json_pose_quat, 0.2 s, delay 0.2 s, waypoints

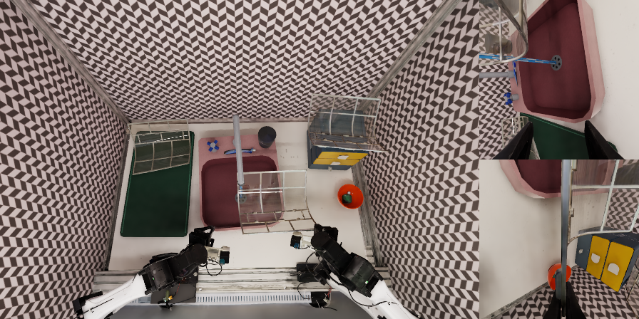R 162 -246 240, 63 3 -78, 78 0 63, 1. L 145 132 216, 56 -45 -70, -76 8 -65, 51. Camera 89 27 1150, 35 0 -94, -1 -100 0
{"right": {"position": [0.162, -0.246, 0.240], "rotation": [0.224, 0.663, 0.671, 0.247], "gripper": 0.001}, "left": {"position": [0.145, 0.132, 0.216], "rotation": [0.090, -0.565, 0.728, -0.377], "gripper": 0.051}}

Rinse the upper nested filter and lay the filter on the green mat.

{"right": {"position": [0.139, -0.245, 0.191], "rotation": [0.202, 0.682, 0.668, 0.218], "gripper": 0.000}, "left": {"position": [0.128, 0.093, 0.232], "rotation": [0.091, -0.605, 0.706, -0.357]}}
